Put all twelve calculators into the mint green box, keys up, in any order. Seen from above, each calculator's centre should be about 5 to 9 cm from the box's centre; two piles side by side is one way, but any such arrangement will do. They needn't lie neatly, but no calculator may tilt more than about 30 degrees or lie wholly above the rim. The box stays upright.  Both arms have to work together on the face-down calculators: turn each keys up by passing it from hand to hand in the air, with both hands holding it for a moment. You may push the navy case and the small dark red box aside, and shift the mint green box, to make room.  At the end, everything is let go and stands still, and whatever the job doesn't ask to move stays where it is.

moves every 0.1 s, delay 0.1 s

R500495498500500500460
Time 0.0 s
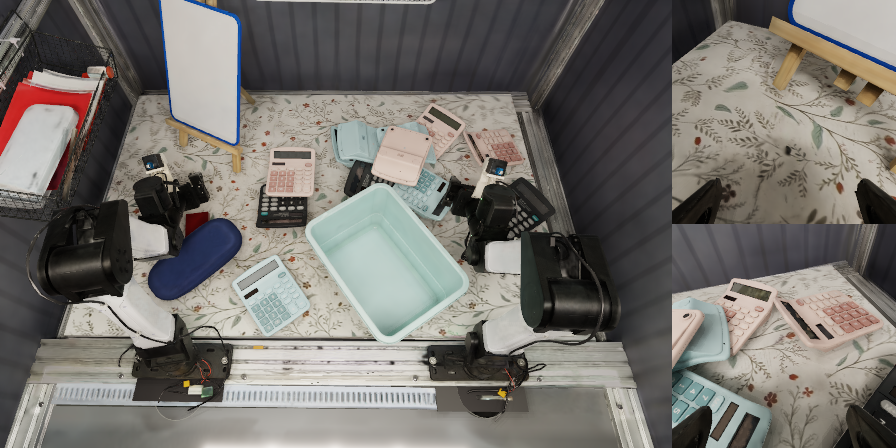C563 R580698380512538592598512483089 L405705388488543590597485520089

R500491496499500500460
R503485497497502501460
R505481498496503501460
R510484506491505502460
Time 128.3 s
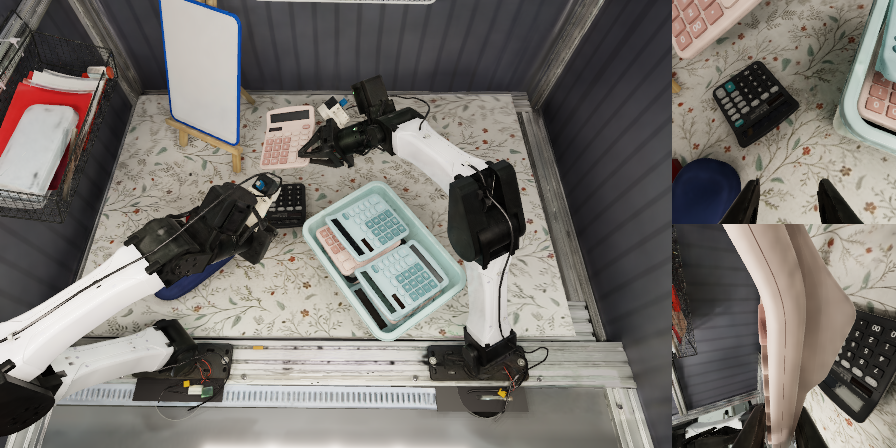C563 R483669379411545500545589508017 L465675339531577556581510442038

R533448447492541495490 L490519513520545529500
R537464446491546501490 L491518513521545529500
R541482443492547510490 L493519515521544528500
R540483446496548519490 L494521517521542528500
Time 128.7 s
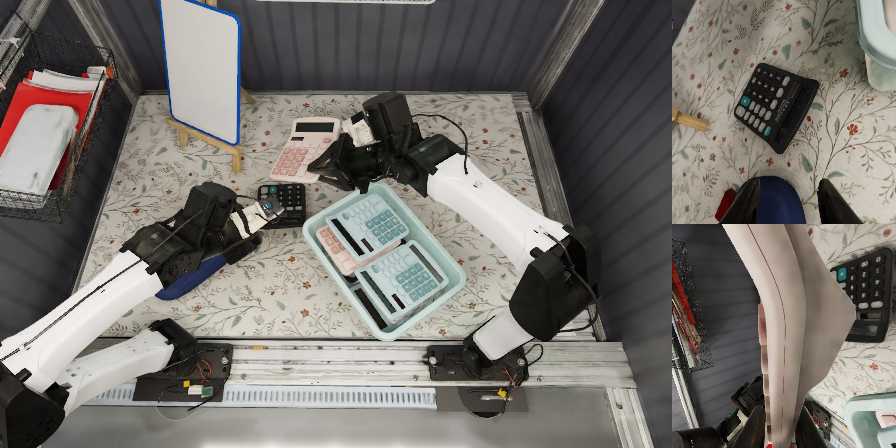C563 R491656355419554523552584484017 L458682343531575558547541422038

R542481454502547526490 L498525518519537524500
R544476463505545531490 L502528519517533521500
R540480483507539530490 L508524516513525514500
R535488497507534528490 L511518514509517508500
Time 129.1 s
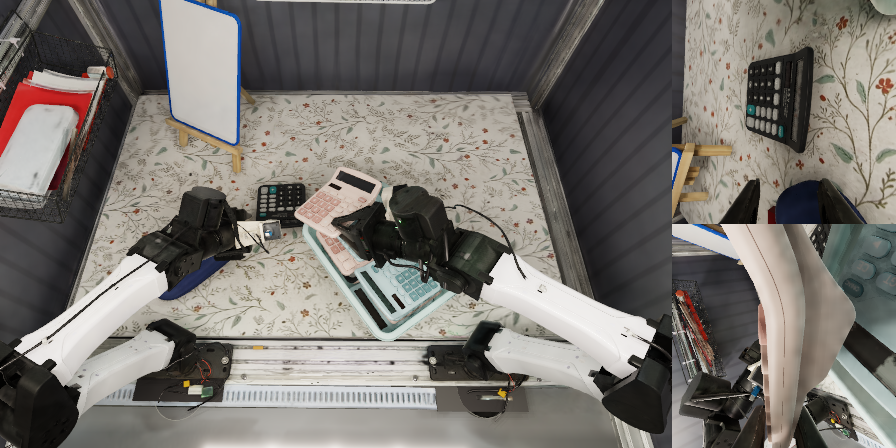C563 R502660330424546547532588466017 L454692348531574560509560421038

R524494510506526521490 L512506510506511502500
R516496513505519516490 L510501507504507500500
R510485514506514514490 L507501503502505499500
R506477512506510513490 L506503501500504499500
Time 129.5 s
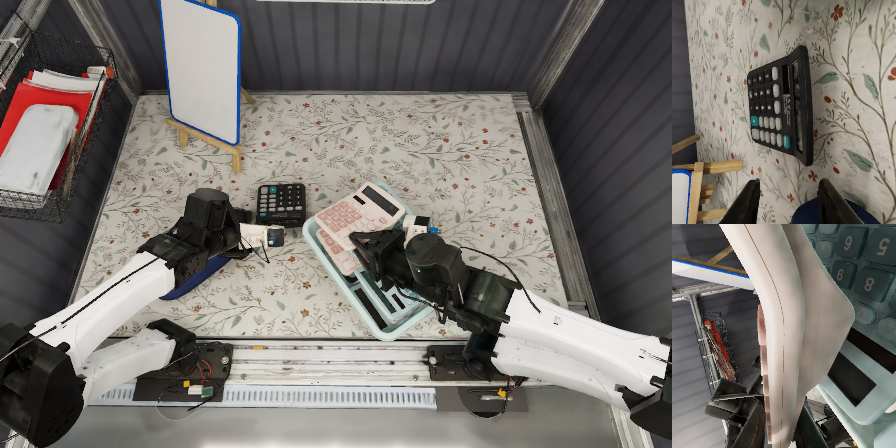C563 R508666328430537561516591462017 L455694351534571562498566425038

R505474509506507511490 L505505499499503499500
R504476507506506510490 L505505498498503499500
R504477507506506509490 L504505498498502499500
R504478507506506509490 L503504498
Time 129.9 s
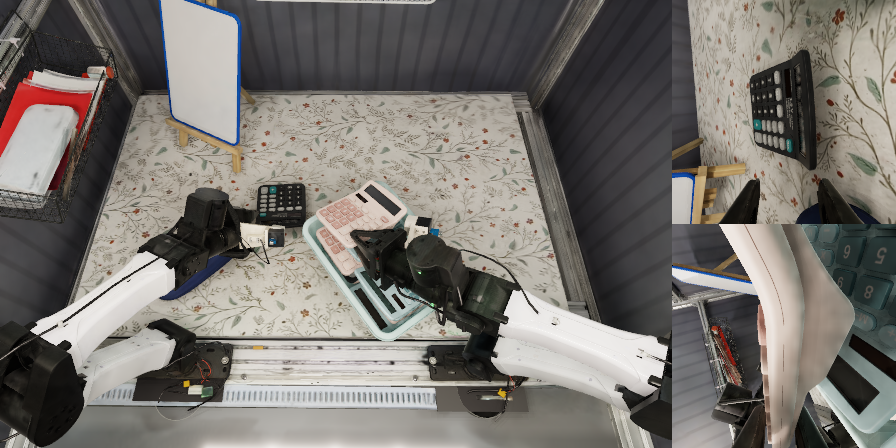C563 R508665329431535564512592463017 L456694351535570562497567426038

R503481505505505508490 L501502499
R502488503503503505490
R501495502502501502490
hold
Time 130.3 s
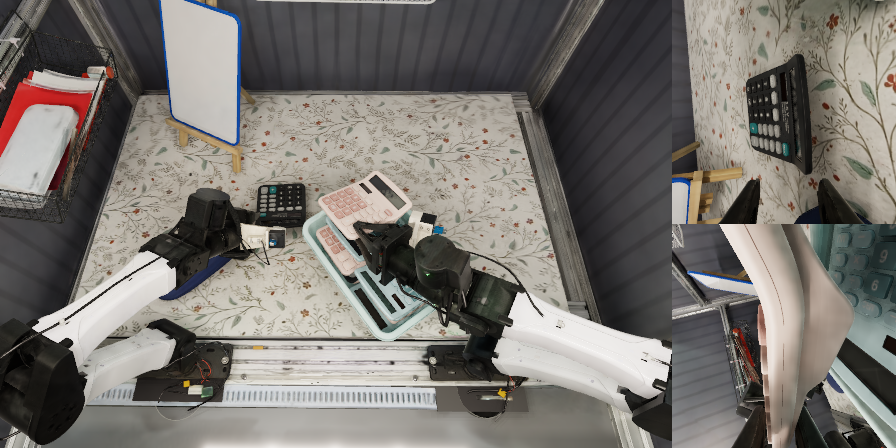C563 R509660330432526568503594467017 L457695351537571560497566425038

R500502500
R500502500
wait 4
R499502499
R499502499
R499502499
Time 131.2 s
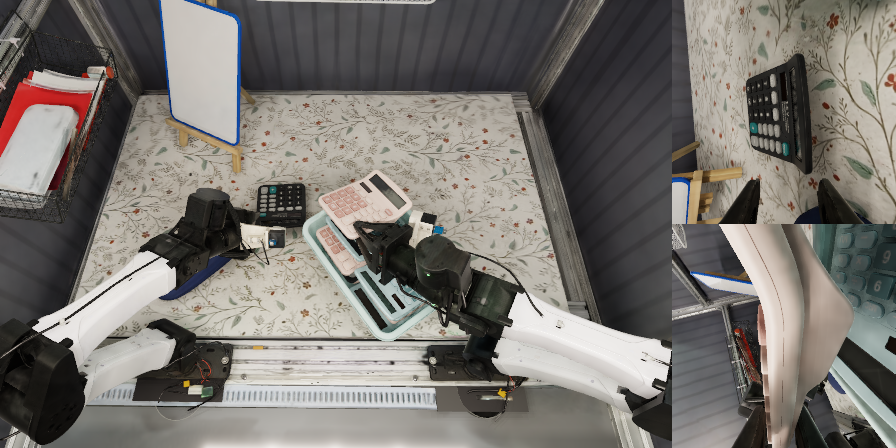C563 R509660331432526569503594467017 L457695351536571560497566425038

R502506497 L503506500500499500500
R504509496 L506512501501498500500
R507515495500500499490 L508522505503496500500
R509516494501500499490 L510527511505494500500
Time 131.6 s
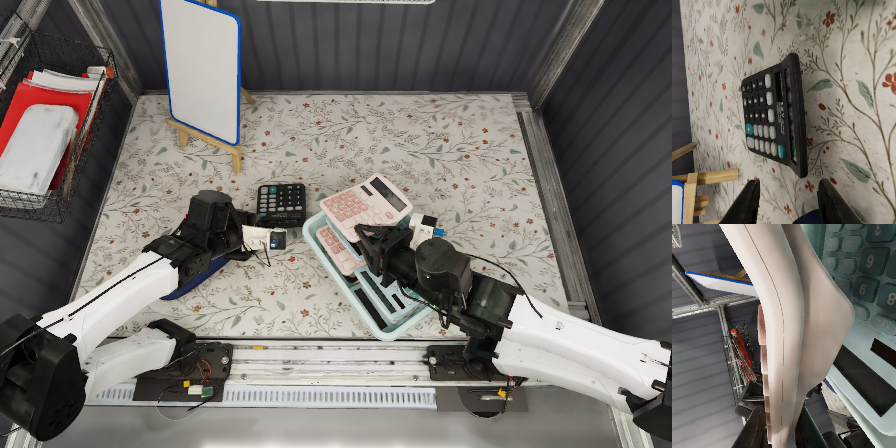C563 R510662330432527568505594467017 L457698351536572560496565424038

R507516496 L513517525508493498500
R504515498 L517503538511494495500
R501507500 L517495542512495494500
L517494539511496494500
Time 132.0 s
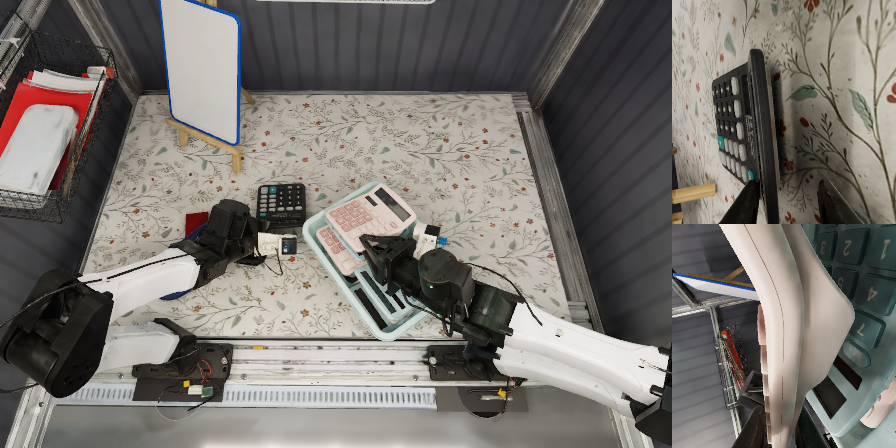C563 R513669328433529568507594467017 L460710354533573560497565424038

R499496501 L514488530510497495500
R499497501 L510484522509497496500
R499496501500500501529 L502488512506498497500
R500496501500500501529 L496496505502498499500
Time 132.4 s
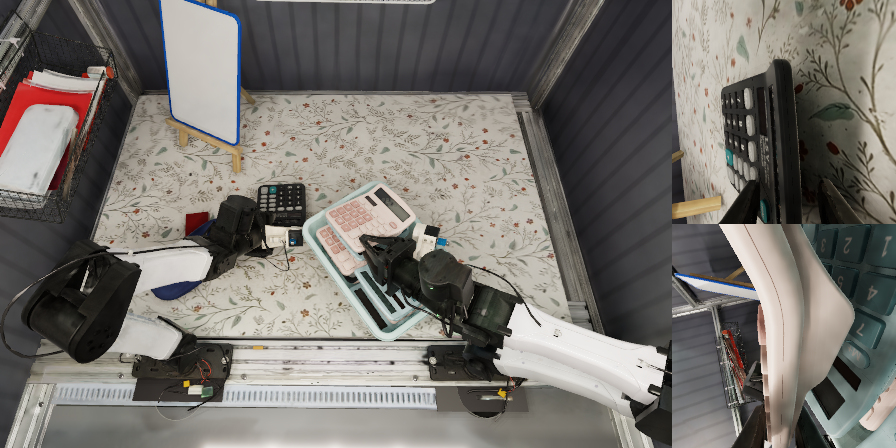C563 R512669328432527568506594468020 L463711360533569564499569427038

R500496500500500500522 L496499502
R500497500 L497499501
R504496496 L499498500501500499463
R508493492 L500497500501500499463
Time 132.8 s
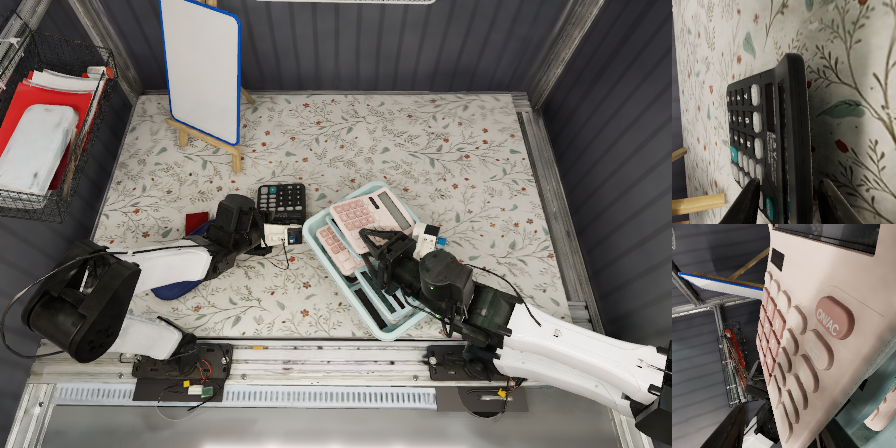C563 R512668328432526568505595468044 L462711361533568565500569428027

R516491484 L501496500501500499485
R523493479 L501496499500500500486
R528493481496503495500 L501495499500500500486
R530494486495506493500 L501494499
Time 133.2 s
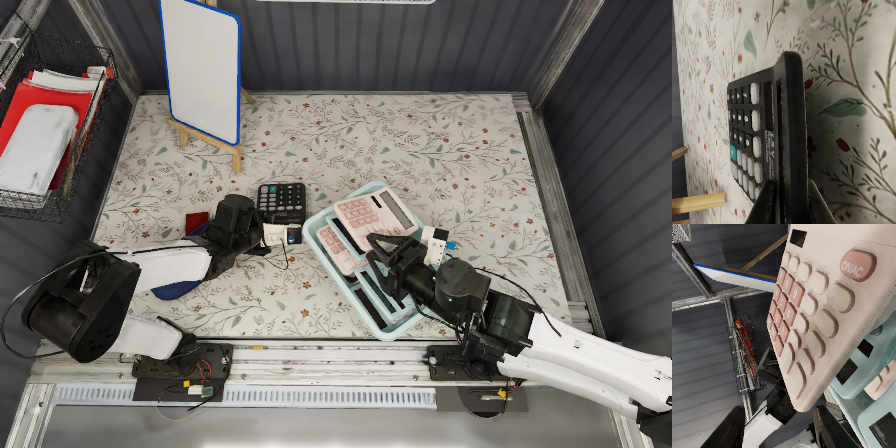C563 R516662323429520568501596472044 L462711361533568566501569428016

R535500502492513486500 L501489500502500499490
R542507514491518481500 L502484500504500498490
R556514530487525474500 L502473501509500496490
R567521539484530468500 L503462503513500493490
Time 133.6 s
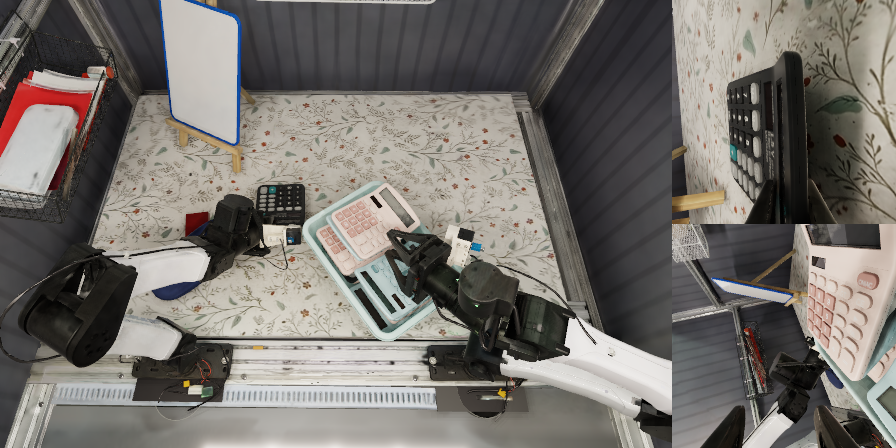C563 R525654323437524574502596470044 L462710360533568566501569428016

R578525536479529461500 L503450505517500491490
R581526525473523459500 L505442507519500490490
R585524511468515460500 L506436506519500490490
R584523500464508463500 L506434505517501491490
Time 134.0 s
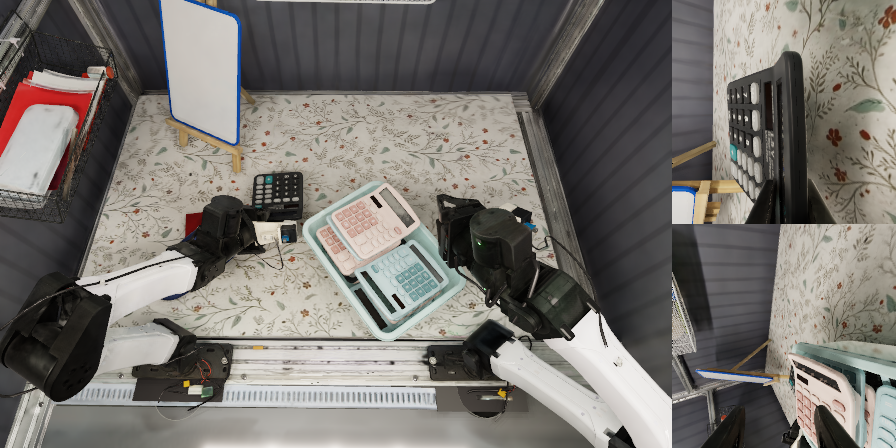C563 R550654339481549585515587453044 L461698360537557573506577437016

R572524490464501470500 L513429498509503491490
R557523484465495477500 L520422493502504491490
R535521482471492486500 L533416483497509491490
R520517482477491492500 L539420472493511491490
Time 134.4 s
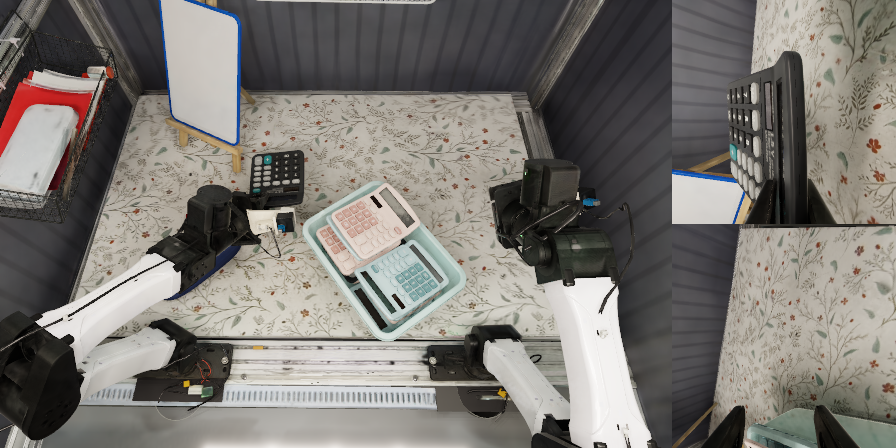C563 R577656343511572568527564428044 L465679360543548577509582443016

R506513483484492497500 L542436458489516497490
R499510484489494499500 L543448451488519503490
R497508486491496501500 L546459445490524509490
R498506487493498501500 L549467444492528514490
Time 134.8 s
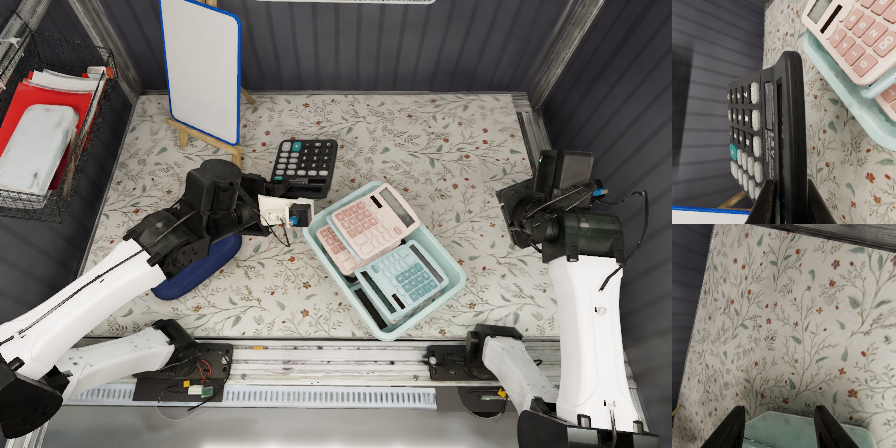C563 R581659342512579560536553423044 L480656348558551564500578438016

R498505488493499502500 L553480444492533518490
R499505489494500502500 L556486444491537520490
R499504490495501502500 L556494446488538519490
R499505492496501501500 L555498445485539517490
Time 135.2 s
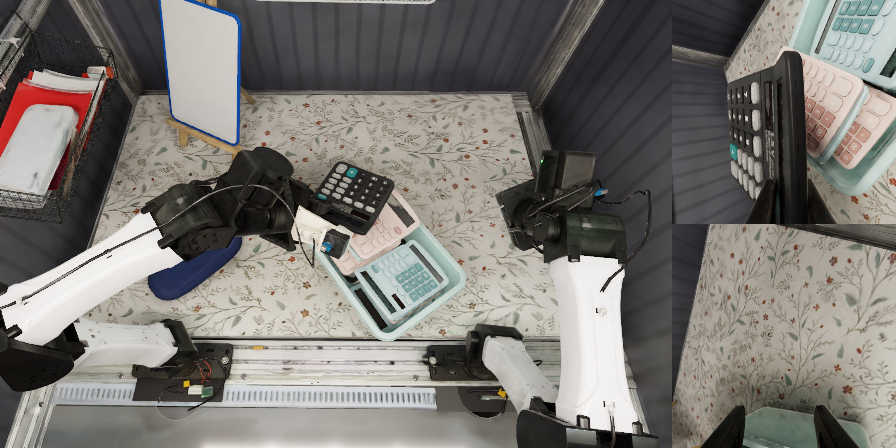C563 R580659340510581558537551423044 L500649331565567536464569437016

R499504495497501501500 L545504449484534514490
R500502498 L536506452484530511490
L523510459486523507490
L516510466489517505490
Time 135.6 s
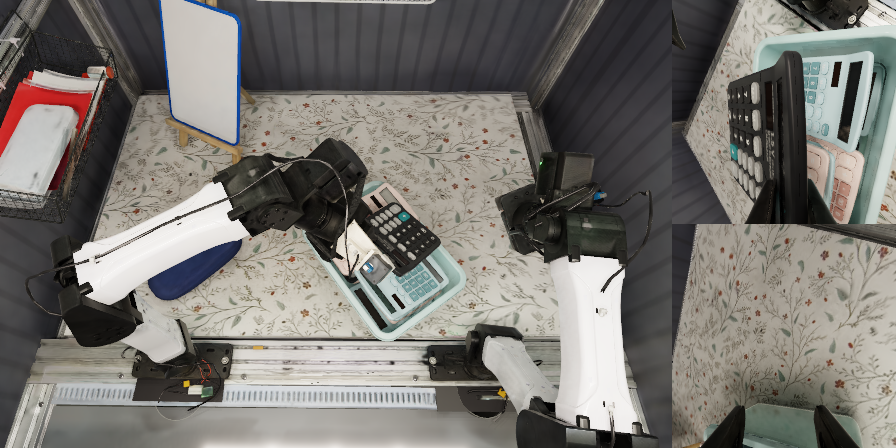C563 R580660338510583555537549421044 L516653319559581504434551444016

L508509476492512502490
L507506483495508499490
L505499489497505497490
L504497491498504497490
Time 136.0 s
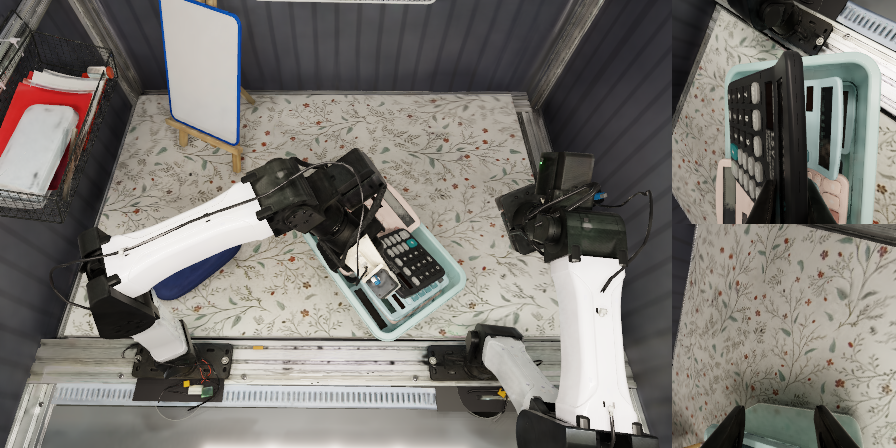C563 R580660338510583555536549421044 L518658313554584492426542447016

L504494492499504496490
L504493493499503496490
L504493493499503496490
L504492493500503497490
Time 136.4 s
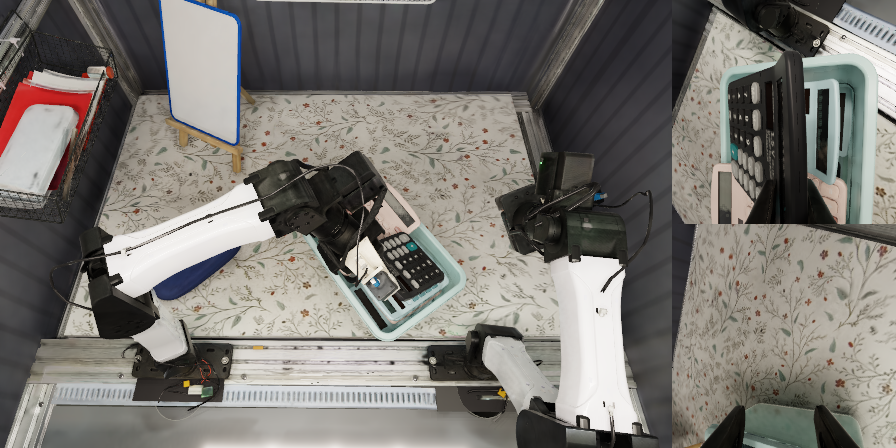C563 R580660338510583555536549421044 L518659313554584491426542448016

L503492494500502497490
L502493495500502497490
L501493498
L500494499
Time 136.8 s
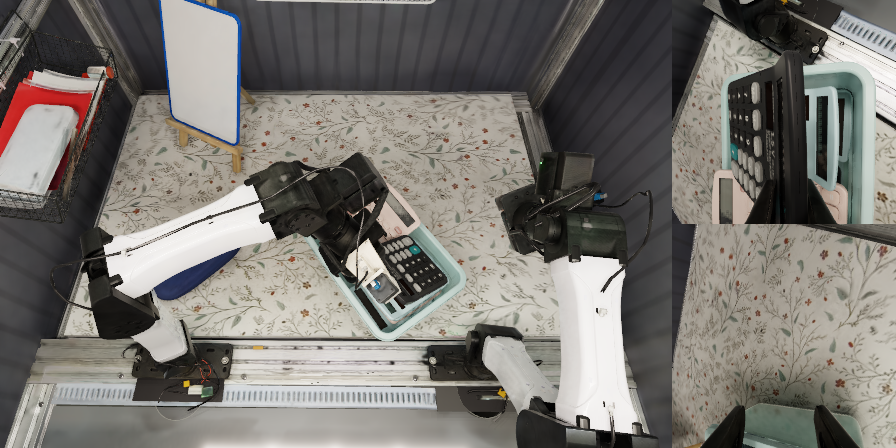C563 R580660338510583555536549421044 L519659311555583489425542449016

L499494500
L499495500
L499496500
L500497501
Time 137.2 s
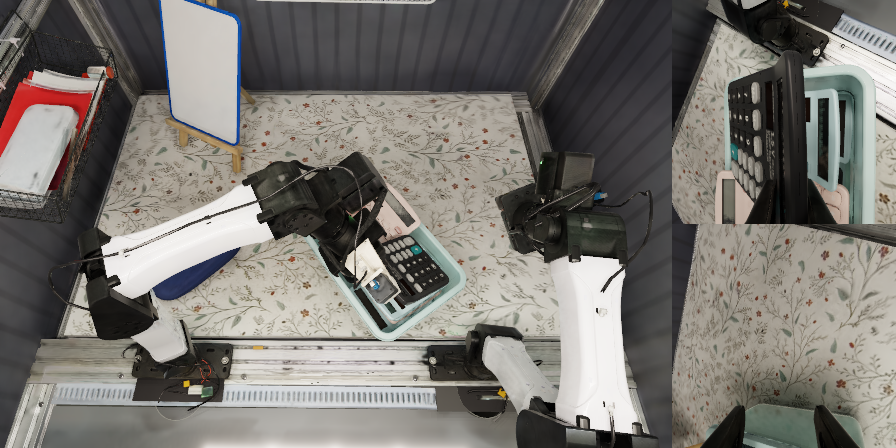C563 R580660339510582556536549421044 L519658311556582489426543449015

hold
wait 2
L501506501500499502490
L501514501500499503490
L501529502500499505490
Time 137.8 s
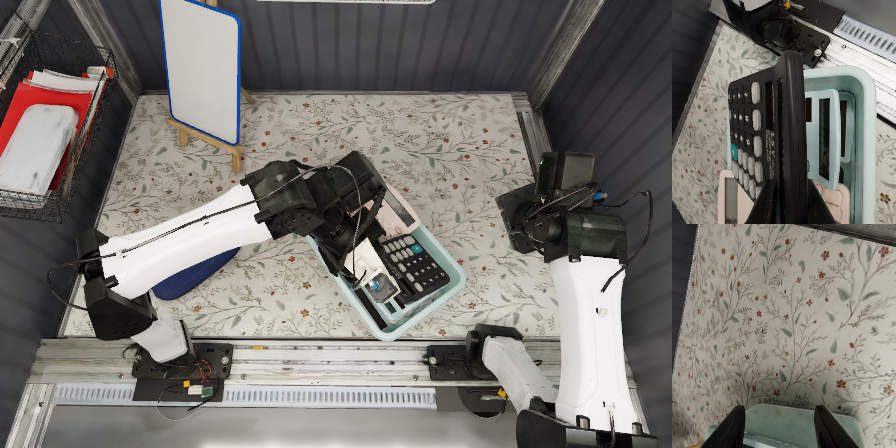C563 R580660339510582556536549421045 L519657311556582489426544449015

L501544502501499507490
L500549502501499507490
L501543503501498505490
L502527505502498503490
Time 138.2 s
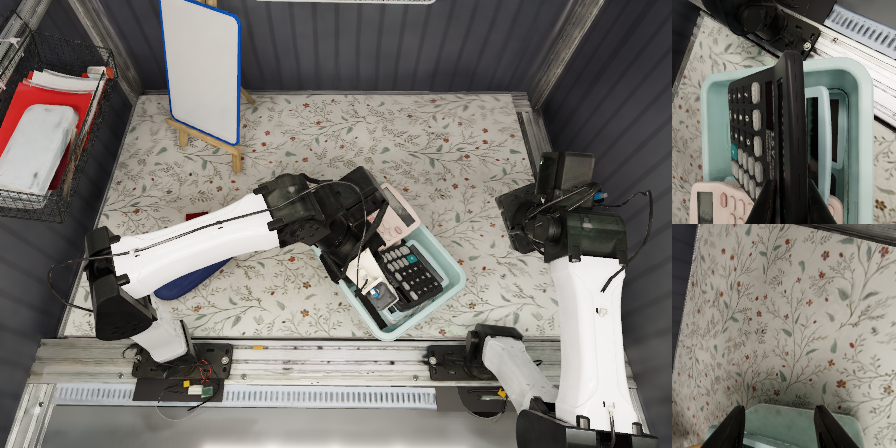C563 R580660339510582556536549421045 L518667310552584487424540449015

L502515505503498501490
L502509505503499501490
L500510503502499502490
L498510502501499503529
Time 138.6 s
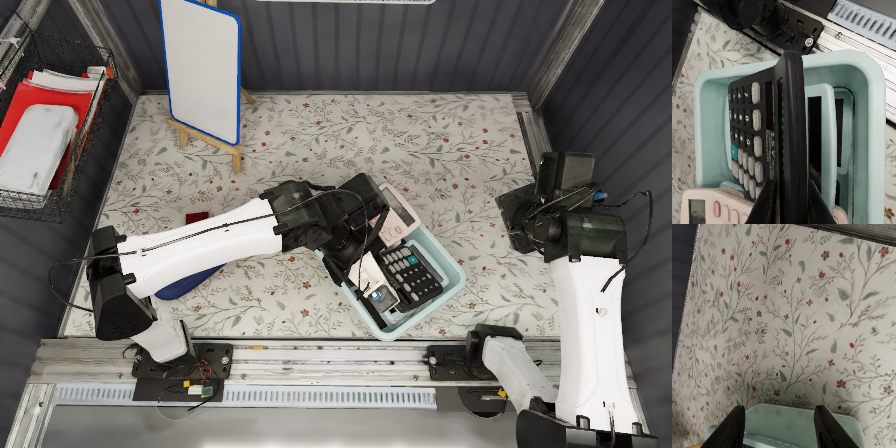C563 R580660339510582556536549421045 L520670311553584489424541449015

L497510502501498504529
L496509501501499504522
L496507501500499504500
L493502500499499504500
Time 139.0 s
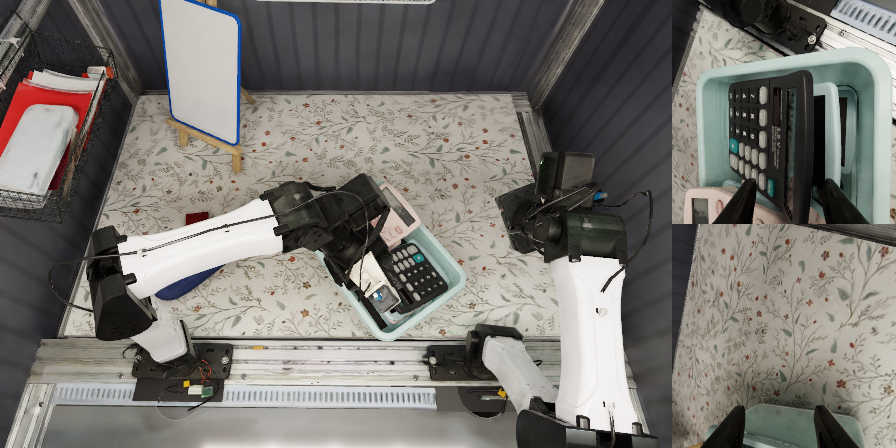C563 R580660339510582556536549421045 L520670312554584490425542450043

L490496501499499504500
L484487501499499503500
L480477503
L474466506499497503500
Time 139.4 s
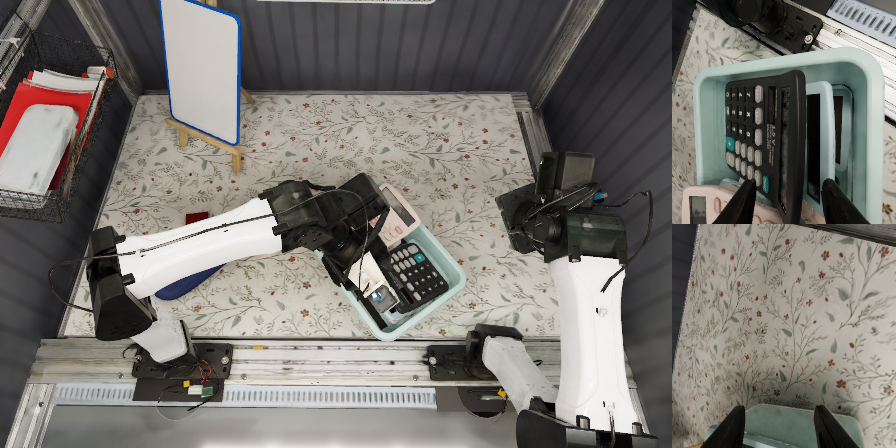C563 R580660339510582556536549421045 L519669311552585490424541450043

L469459510499495504500
L457464520497488508500
L446474528495481512500
L434489536494474515500
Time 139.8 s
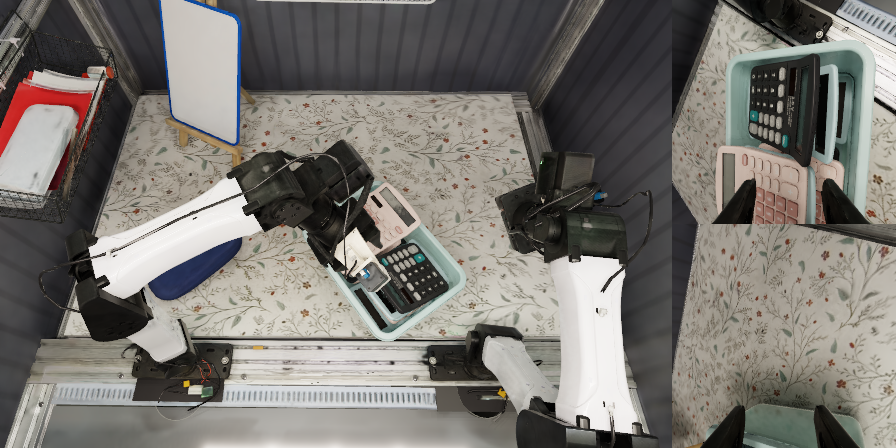C563 R580660339510582556536549421045 L512655317554584495428543445043

L429497539493469516500
L425505539495467514500
L424506540497466511500
L424512539499467507500
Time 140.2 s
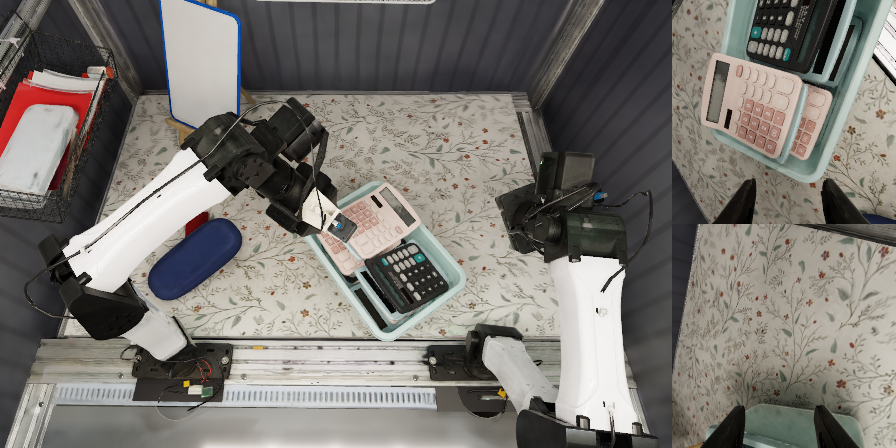C563 R580660339510582556536549421045 L493652333545589508445535424043

L425518538500469504500
L431523541501473500500
L438523545503476497500
L451520544504483494500
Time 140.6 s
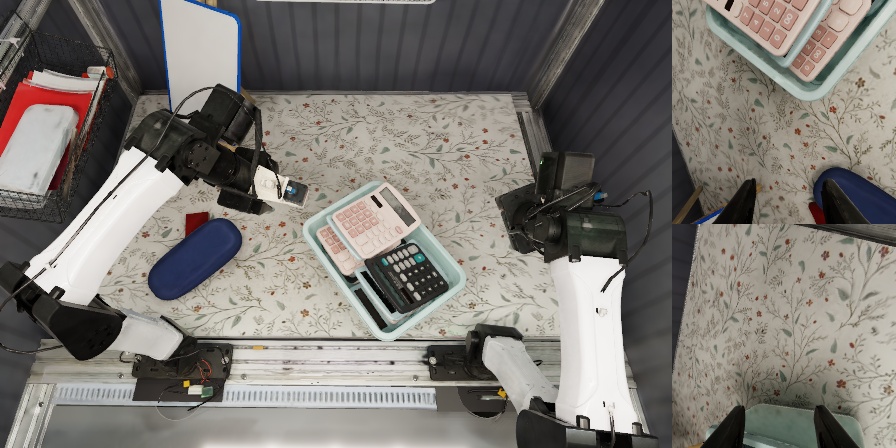C563 R580660339510582556536549421045 L469657347537590524473535410043

L463517538504489492500
L479511527503496492500
L489507518502499493500
L498503509501502495500
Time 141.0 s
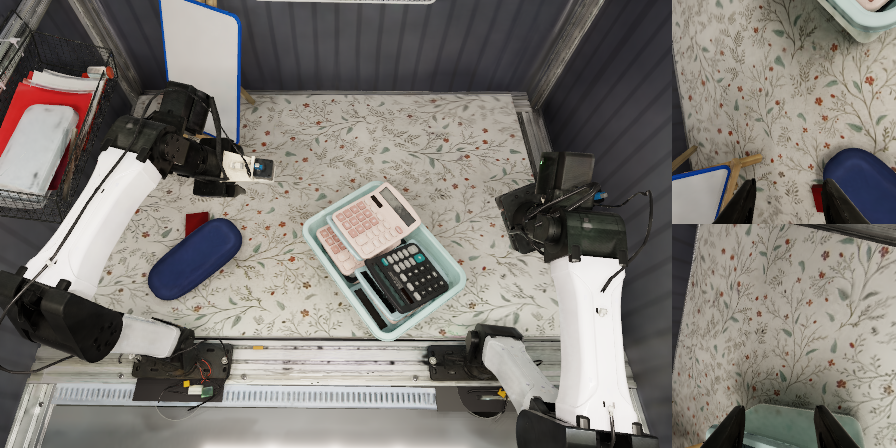C563 R580660339510582556536549421045 L455662359537587534490540409043

L501504503499502497500
L502506500497502498500
L501507498496501498500
L500507498496501499500
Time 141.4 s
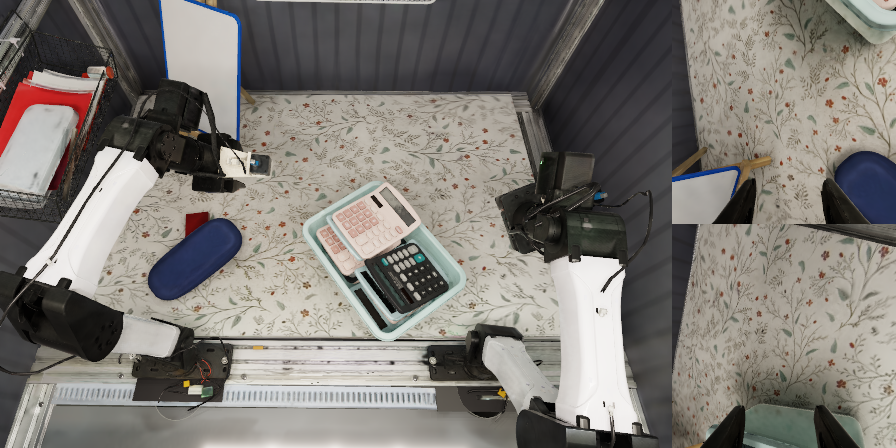C563 R580660339510582556536549421045 L455661361539585536490543410043

L500507498496501499500
L500507498496500499500
L500507497496500500500
L500506497497500500500
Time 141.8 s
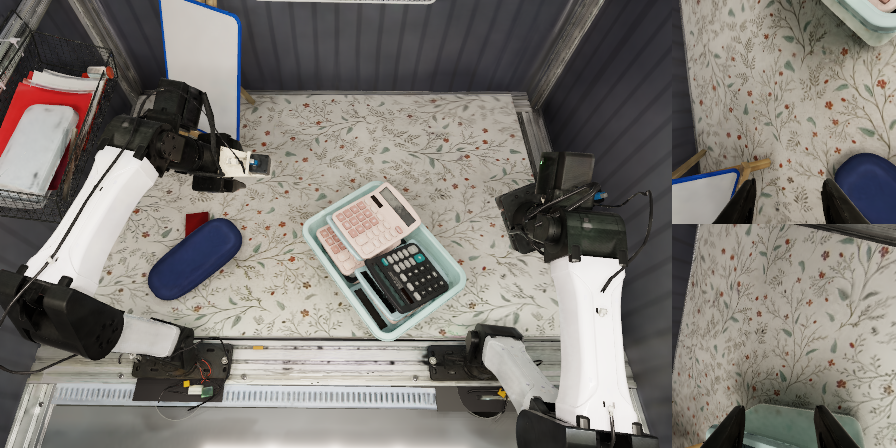C563 R580660339510582556536549421045 L455662361541584535490542410043

L499503498
L499501498
L499500499
L500500500
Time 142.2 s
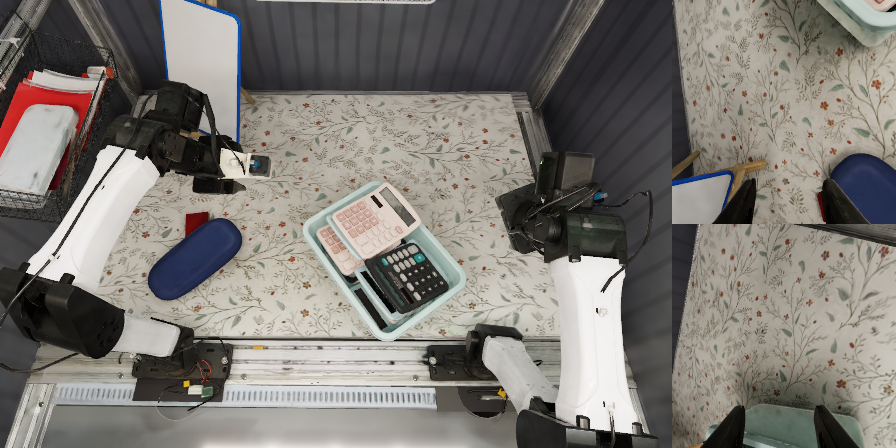C563 R580660339510582556536549421045 L455663361541585533490540409043

hold
hold
hold
hold
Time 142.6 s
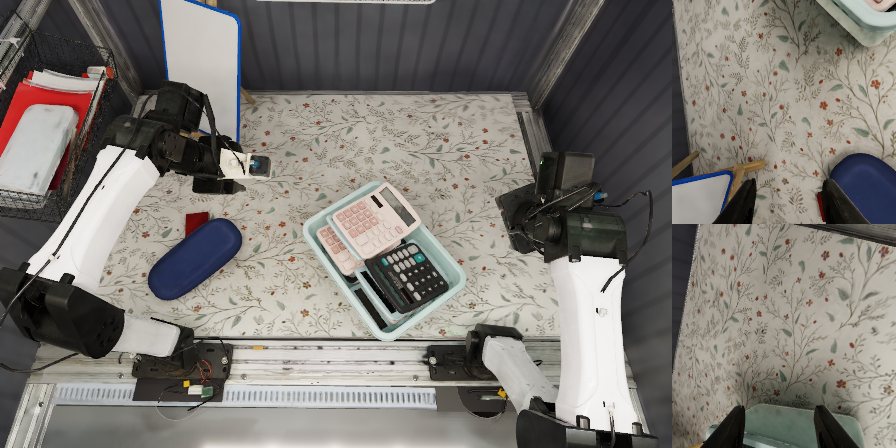C563 R580660339510582556536549421045 L455663360541585533490540409043

hold
hold
hold
hold
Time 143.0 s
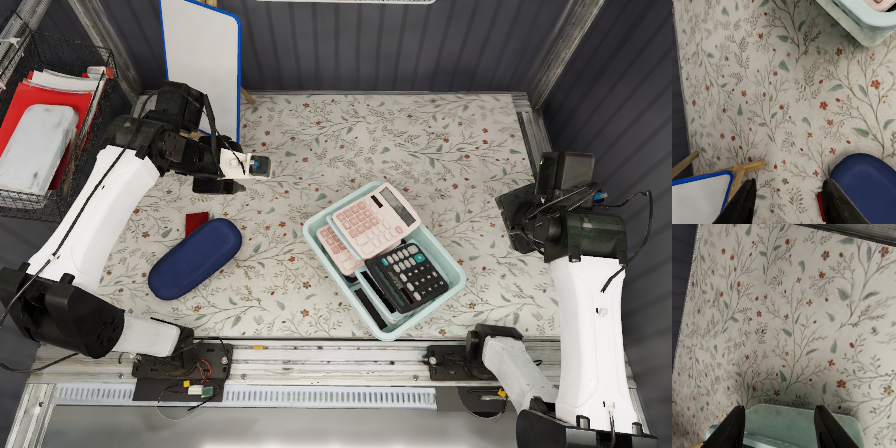C563 R580660339510582556536549421045 L455663360541585533490540409043

hold
hold
hold
hold
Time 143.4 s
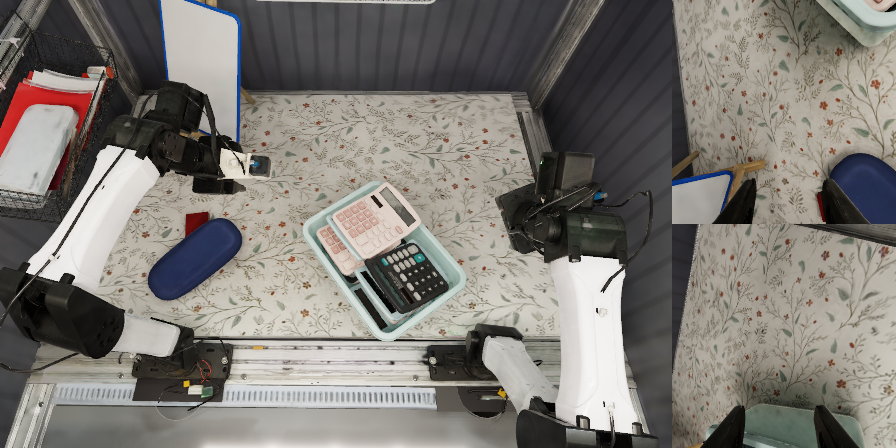C563 R580660339510582556536549421045 L455663360541585533490540409043

done
